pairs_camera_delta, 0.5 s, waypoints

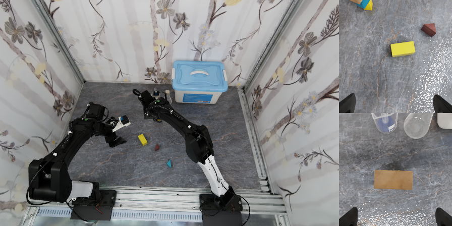R -68 6 1013, 1 9 100, 100 0 -1, 93. L -247 108 921, 50 26 83, 39 78 -48, 94. Camera 974, 2 -54 -84

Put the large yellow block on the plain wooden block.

R: position x=+47 y=+180 z=-85 rotation rx=+14.0 ry=-3.4 rz=-2.0 grip=+1 | L: position x=+74 y=+26 z=+56 rotation rx=-3.0 ry=-8.1 rz=-4.4 grip=+1
